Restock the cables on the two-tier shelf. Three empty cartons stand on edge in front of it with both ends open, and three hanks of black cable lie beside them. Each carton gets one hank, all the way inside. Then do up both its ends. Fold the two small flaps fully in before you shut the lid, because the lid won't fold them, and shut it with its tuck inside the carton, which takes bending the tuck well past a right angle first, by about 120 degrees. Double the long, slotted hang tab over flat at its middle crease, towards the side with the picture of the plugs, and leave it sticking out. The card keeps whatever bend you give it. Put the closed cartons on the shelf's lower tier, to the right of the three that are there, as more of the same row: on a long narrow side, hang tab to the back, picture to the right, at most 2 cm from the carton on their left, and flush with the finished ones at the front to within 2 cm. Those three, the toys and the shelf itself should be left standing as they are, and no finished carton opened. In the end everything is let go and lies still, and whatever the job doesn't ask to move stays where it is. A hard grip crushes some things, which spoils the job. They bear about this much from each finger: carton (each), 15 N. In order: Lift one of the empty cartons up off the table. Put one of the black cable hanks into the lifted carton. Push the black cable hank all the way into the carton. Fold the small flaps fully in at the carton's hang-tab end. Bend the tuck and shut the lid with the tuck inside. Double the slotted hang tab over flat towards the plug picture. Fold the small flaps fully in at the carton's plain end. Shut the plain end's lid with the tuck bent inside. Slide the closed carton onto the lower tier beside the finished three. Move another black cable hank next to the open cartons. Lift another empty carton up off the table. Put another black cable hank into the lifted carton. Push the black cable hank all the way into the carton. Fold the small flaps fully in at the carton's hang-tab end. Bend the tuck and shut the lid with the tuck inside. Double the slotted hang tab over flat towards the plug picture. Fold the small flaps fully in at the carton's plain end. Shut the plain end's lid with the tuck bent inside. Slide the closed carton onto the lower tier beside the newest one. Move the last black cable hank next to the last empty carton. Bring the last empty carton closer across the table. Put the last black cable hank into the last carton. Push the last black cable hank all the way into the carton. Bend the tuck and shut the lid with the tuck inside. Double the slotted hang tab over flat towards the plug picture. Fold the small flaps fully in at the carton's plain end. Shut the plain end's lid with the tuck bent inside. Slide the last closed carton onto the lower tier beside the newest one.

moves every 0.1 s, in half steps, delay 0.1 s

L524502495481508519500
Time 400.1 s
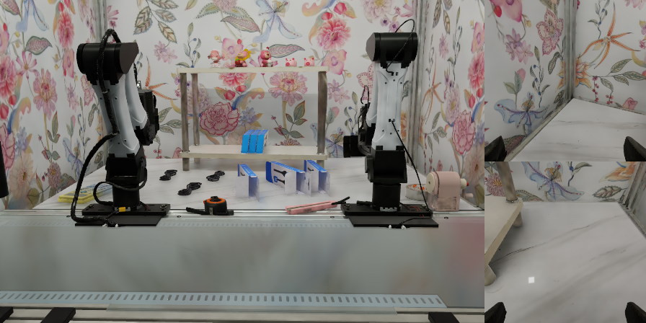C511 R589561611511531595599496490094 L411531602457491590590500543094

L548504492460518538500
L585506484435536563492
L611520485414550582492
L629550484396562599491
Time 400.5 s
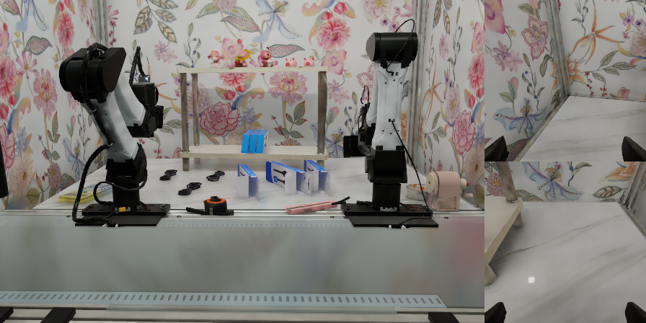C511 R589561611511531595599496490094 L422524599470496595593524530087

L633580478387570609495
L629600470387578613492
L624592458397584611494
L622580452409594604492
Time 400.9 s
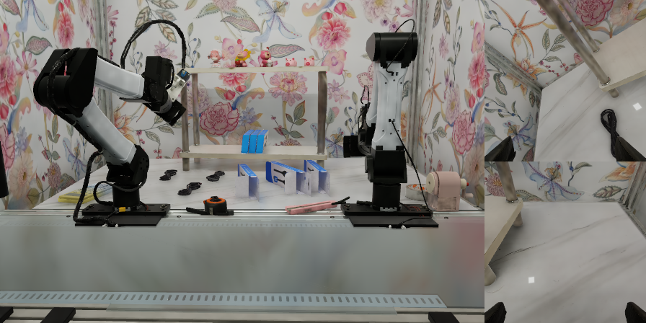C511 R589561611511531595599496490094 L442527599496529595574565483079

L622568446416602598495
L620560444424608590492
L617552441428614581495
L617548439431618571492
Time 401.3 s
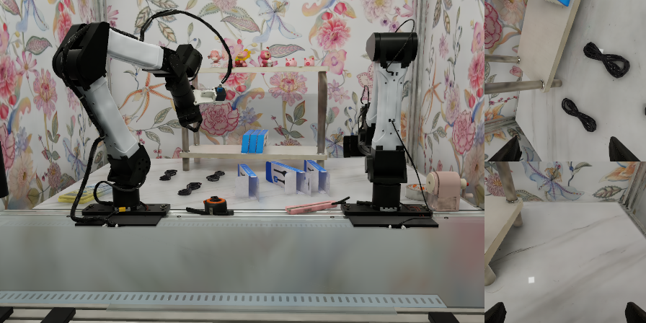C511 R589561611511531595599496490094 L464536596514569571516569429069

L615548435433622563495
L611554431432624555492
L607556427430626547495
L599566427428626539492
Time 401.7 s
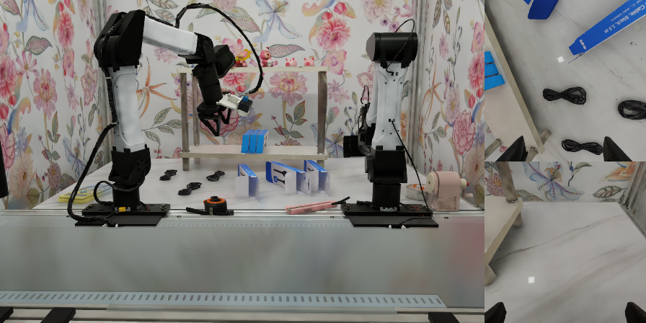C511 R589561611511531595599496490094 L488544591519594529446535424059

L589572426425626533495
L553570429433598525495
L519558435443572519500
L489528440459542512500
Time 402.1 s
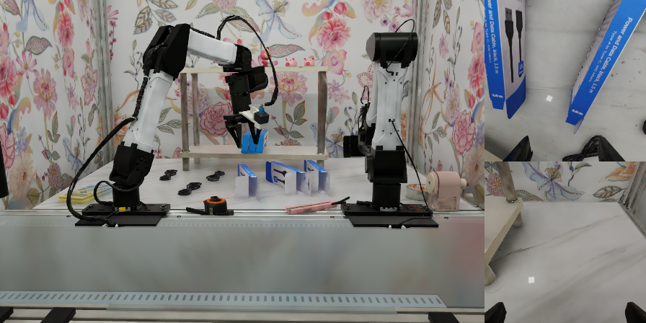C511 R589561611511531595599496490094 L502558588510599493411506455053

L486502453472524505500
L488492463480512503500
L491492470484506503500
L491494474486504503500
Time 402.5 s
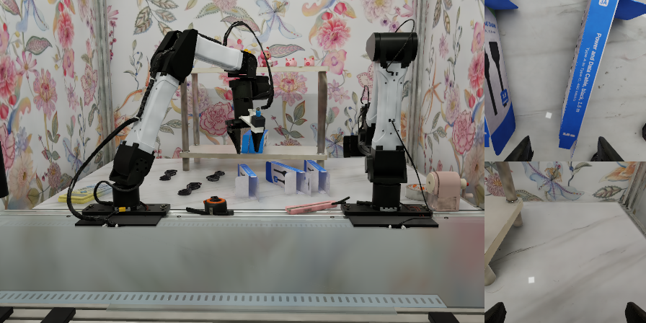C511 R589561611511531595599496490094 L501558585508599486407503463053

L491496474486502503500
L491498478488502503500
L495500484492500502500
L498500492
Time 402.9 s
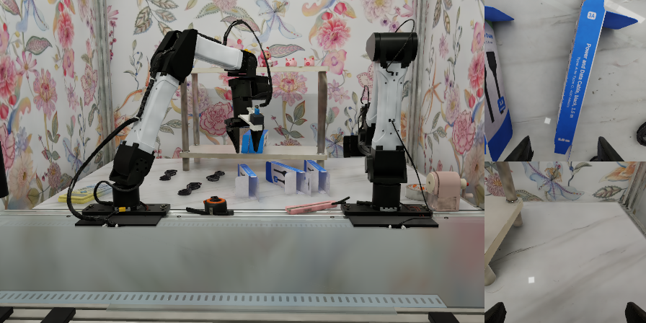C511 R589561611511531595599496490094 L500558582507598481407500464053

hold
hold
L500504502
L500504502
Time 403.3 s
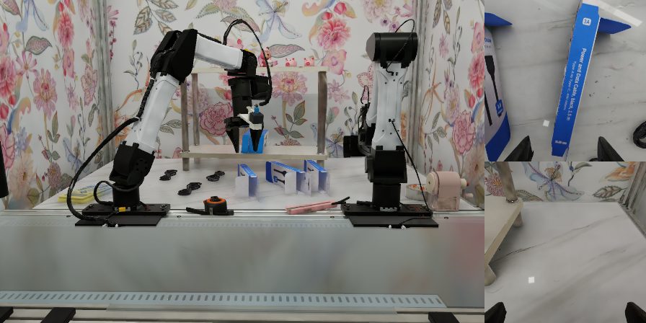C511 R589561611511531595599496490094 L500557581507598480407500464053

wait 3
L501508480500512500500
L504516458502524500500
L506542450500526500500
L508558456504524498500
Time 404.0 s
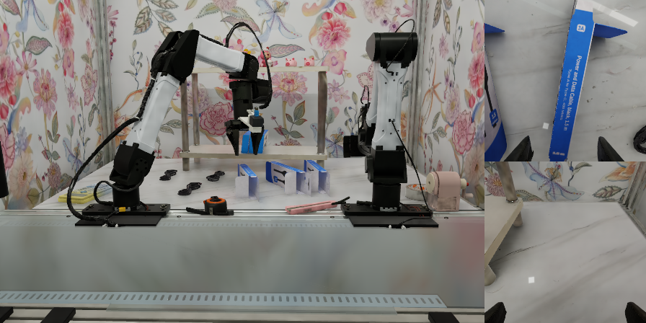C511 R589561611511531595599496490094 L500563576502597476404495471053

L509562476508514492491
L512564489512508489491
L516542499513504487494
L520522505513504487500
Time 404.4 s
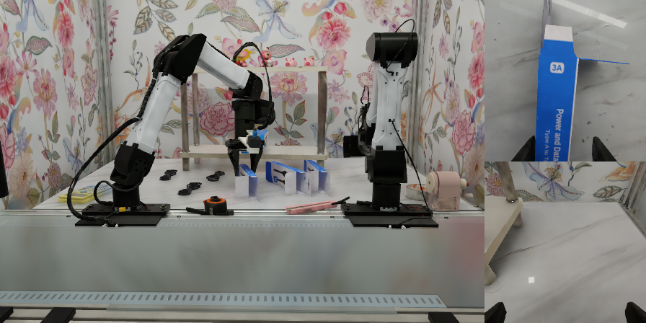C511 R589561611511531595599496490094 L499574571499597474403493476044

L519502511513502487500
L512494509510502492500
L506490504508502494500
L502490502506502496500
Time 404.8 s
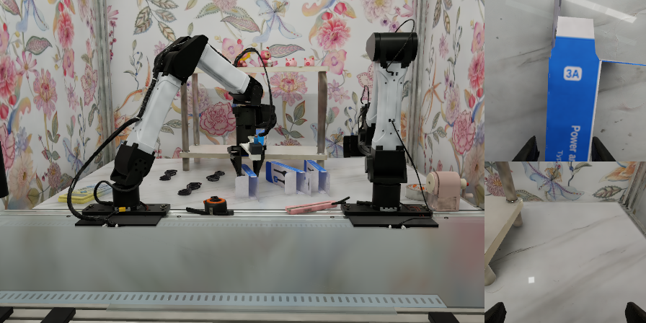C511 R589561611511531595599496490094 L501577571502597477403497477043

L502488502506502496500
L502488500506502496500
L500488500506502496500
L500490500
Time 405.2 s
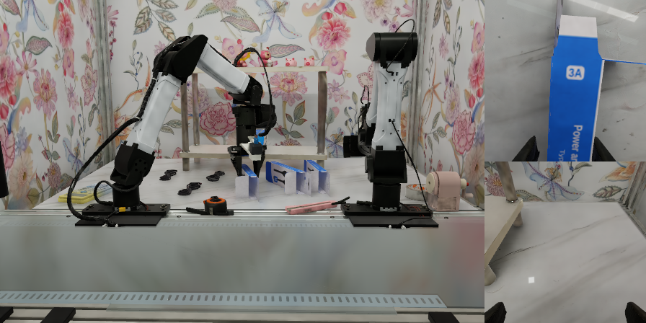C511 R589561611511531595599496490094 L501576571504598478403498477043

L500494502
hold
hold
hold
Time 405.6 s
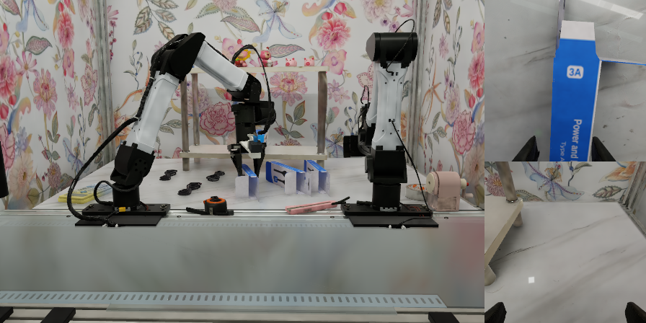C511 R589561611511531595599496490094 L502575572505598480403500477043

hold
hold
hold
L498504498498500500489
L496506498498500500489
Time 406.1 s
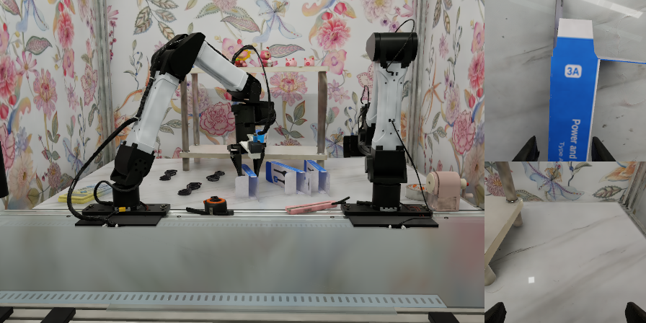C511 R589561611511531595599496490094 L501575572504598480403500477039

L496504498498500500481
L498502500500498500486
L500500502500498500492
hold
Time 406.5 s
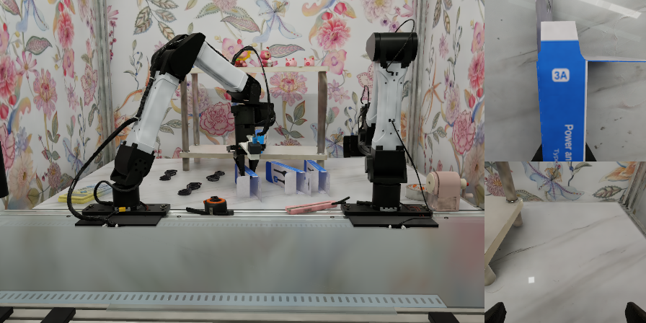C511 R589561611511531595599496490094 L501576571504598480403499478022

R498498490488506499500 L494468504500490500500
R495496478476512497500 L490436506498482500500
R459468476476518493494 L463392522498460498500
R423444482478520491494 L440354539498440496500
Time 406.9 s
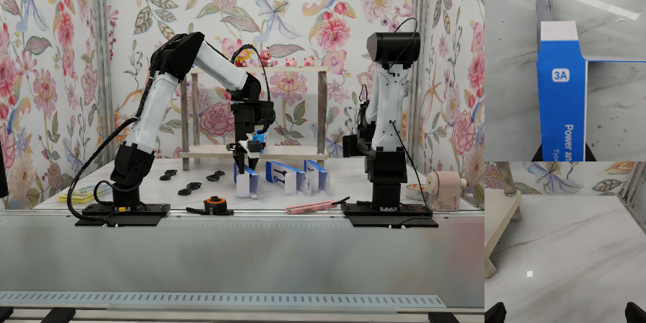C511 R587558609513535593599493488091 L500571572505598480404499474022

R387454483476520493493 L398354555496426494500
R383472479470524493500 L374372556492424494500
R383496475468524495495 L356410549488426495500
R383506473468526495500 L354432545486428495500
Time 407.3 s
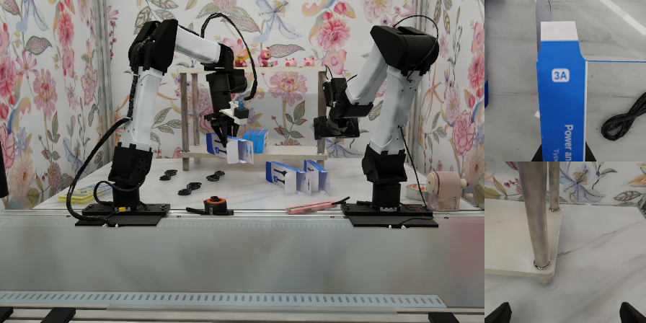C511 R563548610511540591599492492084 L485552584515598487418505443022

R383520473468526495494 L352448543488428493500
R379520474470524495495 L350454539492428490500
R381522473472524497494 L349460535495430488500
R381524473472524499500 L347466531497430488500
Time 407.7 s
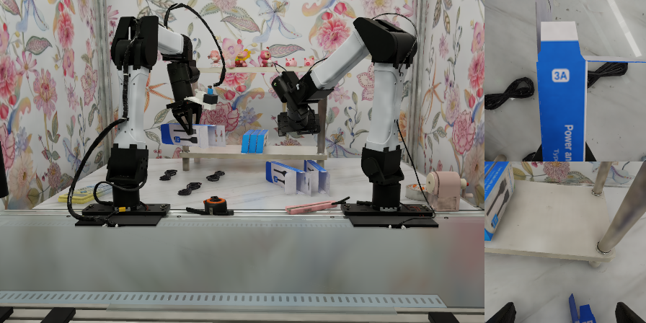C511 R532548608513555583599491490076 L454544595523597493451505413022

R381530471472524499494 L347474523497430488500
R383534471472524497500 L347480519497430486500
R384542469474522497494 L346480513501432486500
R387546471474522497500 L346480509503436488500
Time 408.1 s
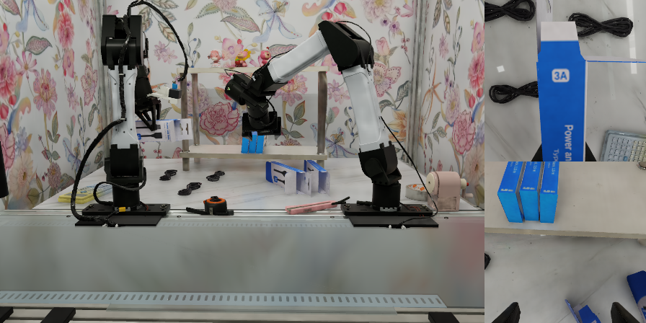C511 R505552608514565574599494486069 L425542598527596503489506401022

R385556473480520497494 L382484505504458490500
R379564476484518499500 L418492504500478490500
R407560476492514498500 L466500504498494490500
R437552479496510500500 L494502504498500490500
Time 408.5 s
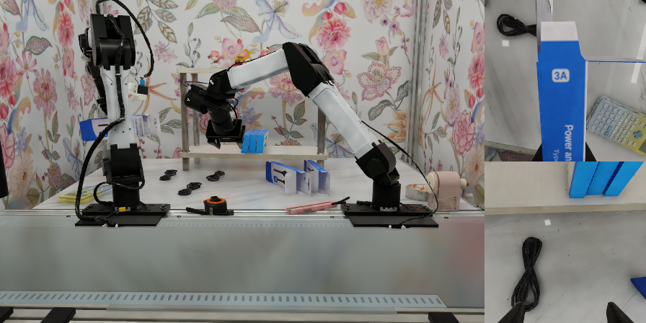C511 R483559607515570570598499481064 L407540598526596511510508401022

R485530483498508496500 L506500502498502492500
R506510494500506494500 L506498504498500492500
R512502497500506494500 L506498504500500492500
R512500497500504494500 L504498506500500492500
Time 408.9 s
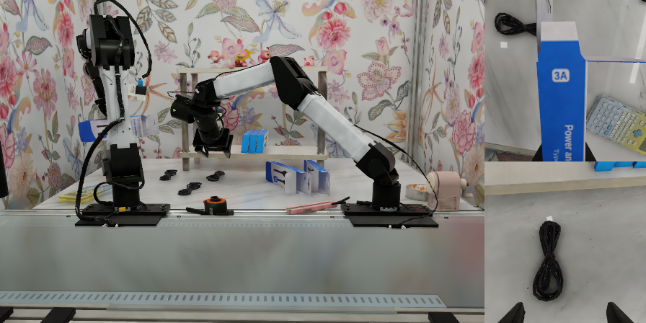C511 R477564605515571569598500479064 L407540598528596510509507401022

R512504497500504492500 L504500506500500494500
R514508495500502492500 L504500504
R512506497500502492500
R510506500500502494500
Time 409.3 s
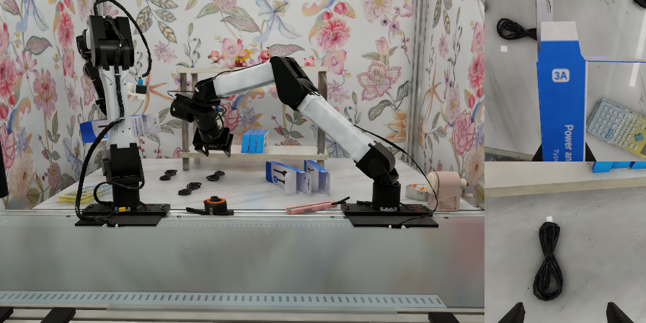C511 R477563605516572568597499478064 L407540599530595509509507401022

R508506500
R504502502
R500496502
R498492504
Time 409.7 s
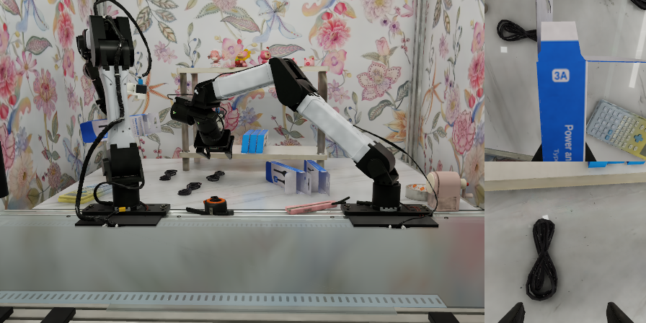C511 R478565605518572567597497477064 L408540599531595509509507401022

R498494502
hold
hold
hold
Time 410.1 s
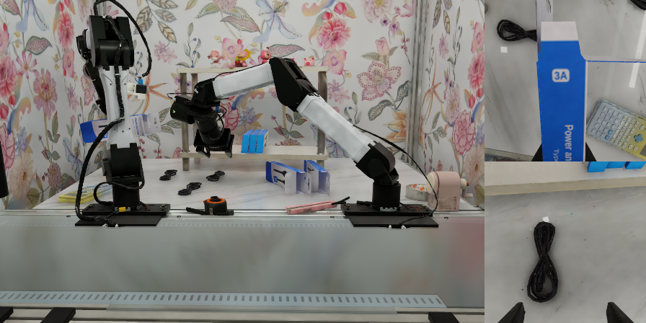C511 R478564605518571568597497477064 L408540599531595509509507401022

R488514509
R477528517502498502500
R471544525
R471556527500496500500
R471556527
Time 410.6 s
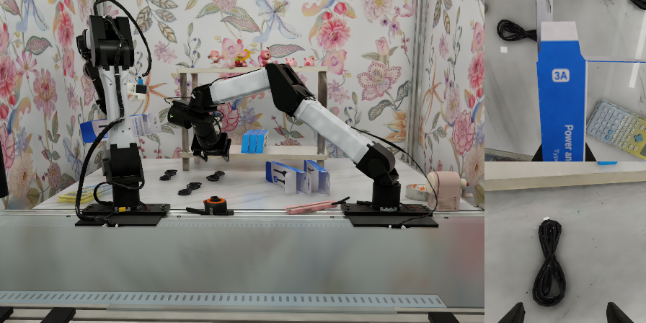C511 R475570607518571568597497477064 L408540599531595509509507401022

R471554525502494504500
R479554521502494504495
R485556517500496502495
R495550512
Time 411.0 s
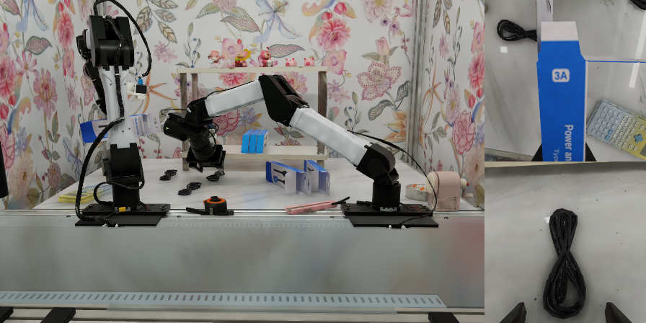C511 R471577609516570569598499479061 L408540599531595509509507401022

R504544508496498496500
R504524506
R504512506
R502510506
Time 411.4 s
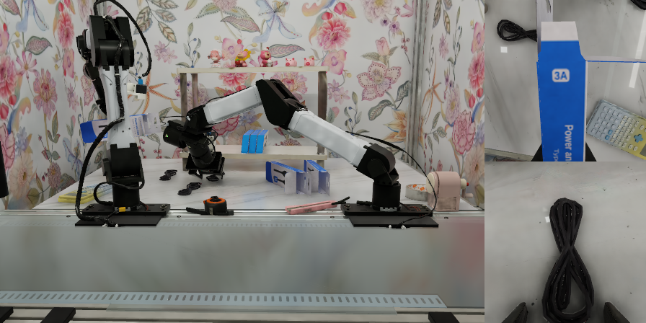C511 R471582609517570569598498479060 L408540599531595509509507401022

R502510506
R504510506
R504510506
R502510504
R502510502
R500510498
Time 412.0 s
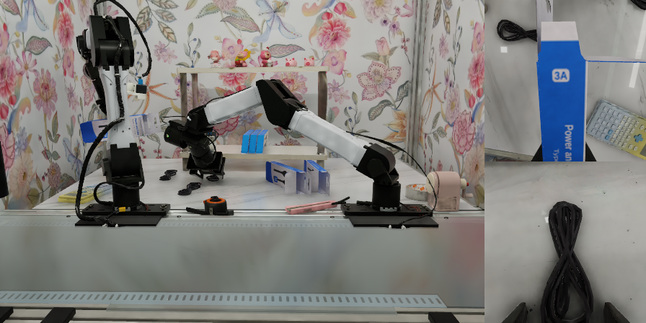C511 R471582610517570569598497479060 L408540599531595509509507401022

R500510496
R500506496
R500504496
R500504496
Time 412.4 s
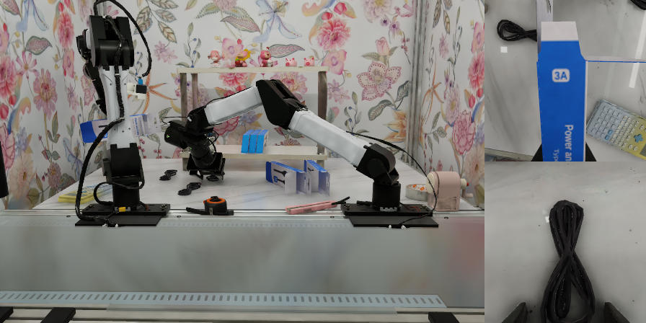C511 R471583610516570569598497479060 L408540599531595509509507401022

R500504496
R500504496
R500504496
R502504496
R500504496
R500504496
R500504496
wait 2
R500500500
R500498500
R500498498500500500475
R498496498500500500475
R502496498500500500487
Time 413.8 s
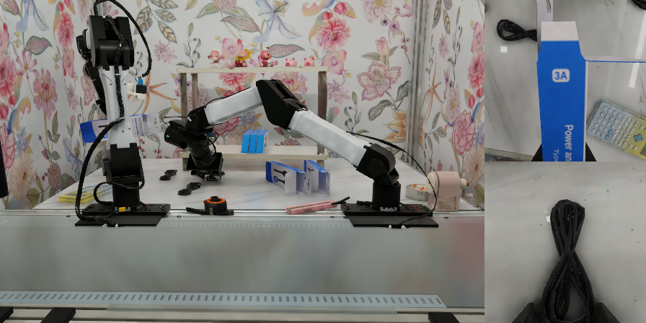C511 R471583610516571569598498479046 L407540599531595509509507401022

R504496500500500498490
R508482500500500496490
R512468497500500494490
R508434502508498492490
R502400510518494491490
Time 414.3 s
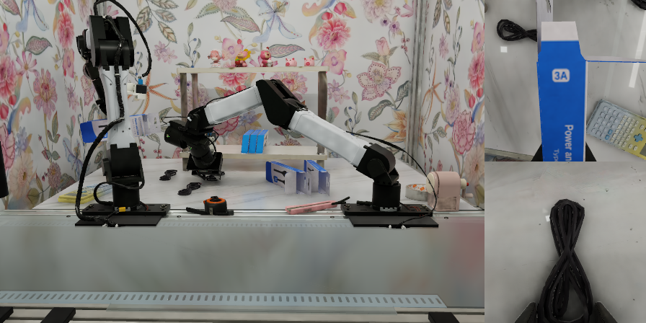C511 R472583610517571568598497480045 L407540599531595509509507401022

R491366516541480476490
R483336523562464463490
R480310511576452454490
R472286505582446456490
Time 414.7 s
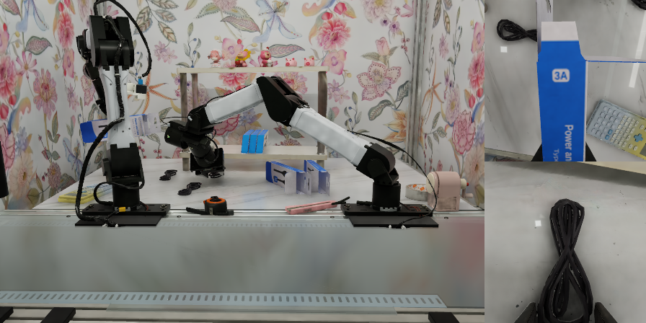C511 R474579609520563575597479492045 L407540599531595509509507401022

R472272501584444458490
R480270497584444460490
R493282484584442448490
R507294468583438436490
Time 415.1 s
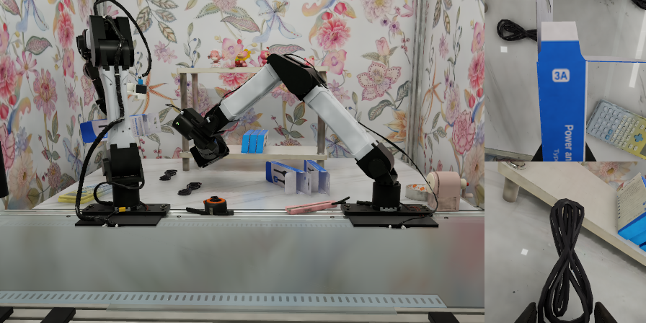C511 R473563605502536593583447518045 L407540599530595509509507401022

R514306449584432420490
R517310433588424408490
R512318419588418404490 L514500503500506500500
R508324410590414402490 L530500505500512500500
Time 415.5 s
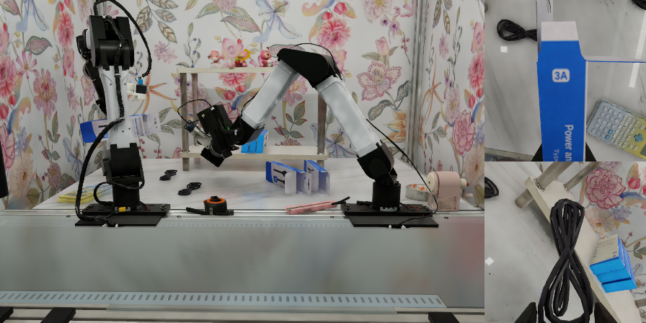C511 R476558600485522596551418527045 L407540599530595509509507401022

R492340412588418406490 L554500508500520500500
R472358417582424416490 L576500508500528500500
R460378448564450451490 L584500508500530500500
R461398474545476482490 L584500506500530500500
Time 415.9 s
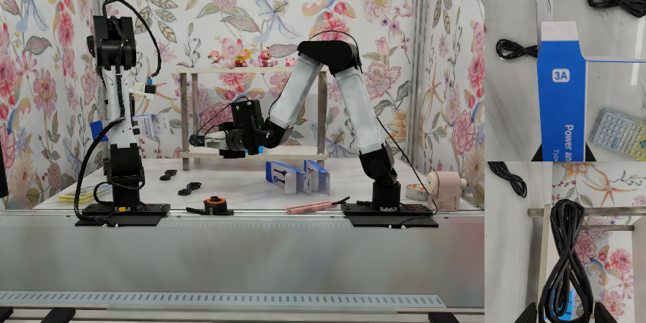C511 R478550588453513587492401511045 L416540600531595506498507400022

R475414489530492503490 L566500503500524500500
R486418497521500513490 L548500502500518500500
R490420500515502519490 L524500501498508500500
R492424500513502521490 L510500500
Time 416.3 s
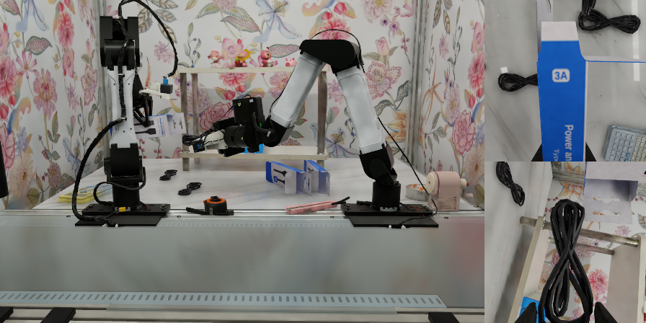C511 R475547586447511584479402499045 L427540601532595502484507401022

R494428500511502524490
R494428500511502524490
R496432500509502524490 L504502498
R500444500509502520490
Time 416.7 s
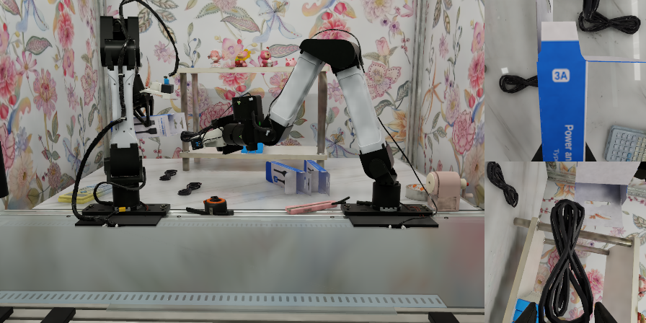C511 R474544586447508584482402497045 L427540602532595502484507402022

R504458500507502514490
R506470500504502510490
R506480500
R504492500
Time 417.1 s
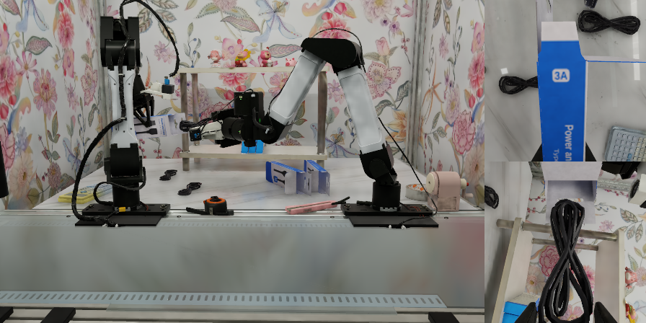C511 R474538586447501585489401494045 L428540602532595502484507402022

hold
R500510500
R500510500
R500510500
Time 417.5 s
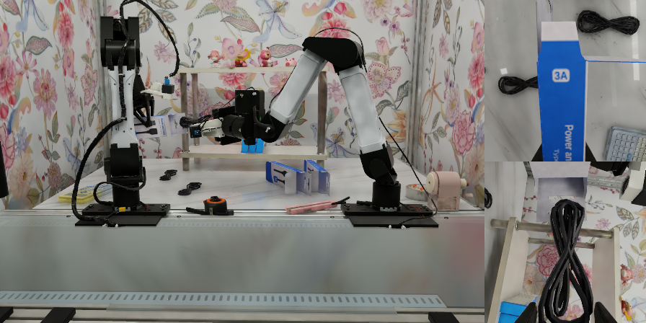C511 R474537586447500585490401494045 L428540601532595501484507402022

R500510500
R500510500
R500510500
R500510500
R500510500
R500510500
R500508500
R500508500
R500508500
R500508500
R500508500
R500508500
R500506500
R500506500
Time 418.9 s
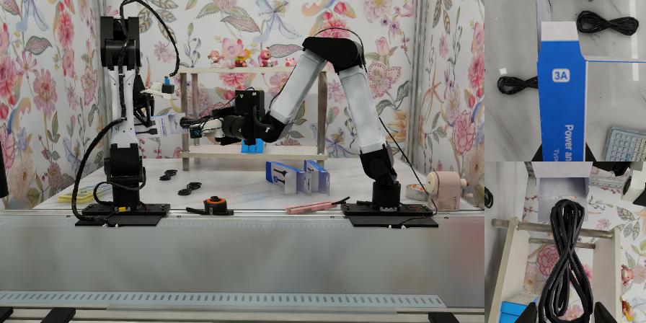C511 R474537586447500585490401494045 L428540601532595501484506402022

R500504500
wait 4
R506506504498506498490 L510500500502504500500
R512508507498510496490 L520500501502508500500
R512510507498510496490 L530500501502512500500
R510508508498510496490 L532500499502512500500
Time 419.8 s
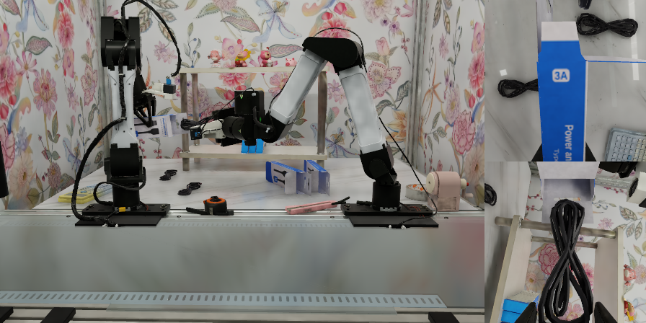C511 R475538587448502586488401495045 L430540601532595500481506402022

R508504506498506498490 L530500499502512500500
R506504504 L526500499502510500500
R504500504 L516500499502506500500
R504498502 L510500500
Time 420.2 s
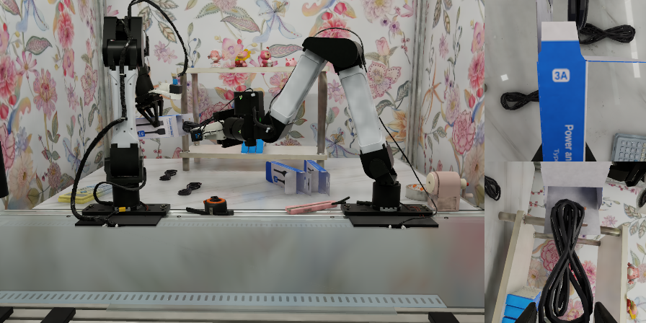C511 R475540587450503587486401496045 L435540601531595498475506403022

R504498502
R504498502
R504498502
R502498502
hold
